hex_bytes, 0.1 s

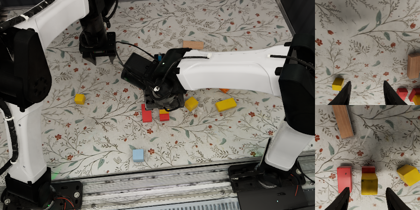R 17 635 349, -1 95 32, 100 -2 9, 54. L -170 617 483, 0 100 -1, 100 0 9, 51. Camera 708, 0 88 47, 100 0 0

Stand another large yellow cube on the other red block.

80186D7DE8287DF7806EF8008008008008008007A6
